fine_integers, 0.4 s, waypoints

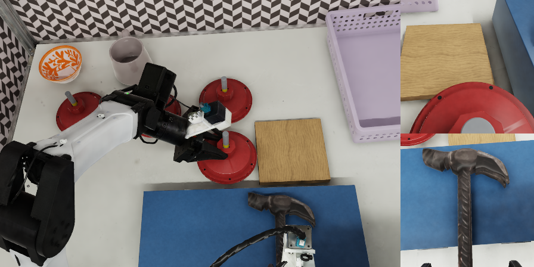R 103 -77 179, 64 -1 -77, 0 -100 1, 54. L 356 42 102, -7 -83 -56, -100 3 8, 37. Camera -3 -6 847, 46 11 -88, 6 -99 -10
10302,-7711,17865,29464,-18,10612,5368,35596,4194,10167,16215,-15999,7754,3745

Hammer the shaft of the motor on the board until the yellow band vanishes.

10320,-7713,17818,29463,-79,10622,5294,37586,-320,14668,15043,-16364,9290,0
